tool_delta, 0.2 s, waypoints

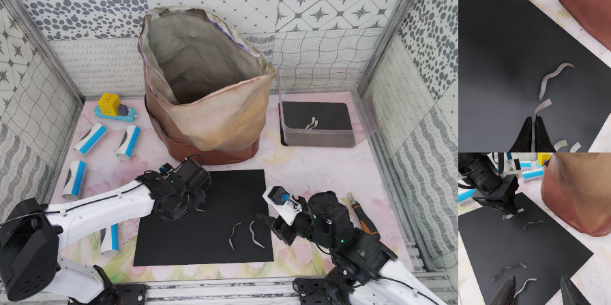R 78 677 266, -70 47 54, 58 -5 81, 43. L -127 772 334, 12 92 36, 82 -30 49, 3. Camera 850, -2 84 54, 100 3 0

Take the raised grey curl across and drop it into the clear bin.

R513462511517503488501 L445550477479469495498
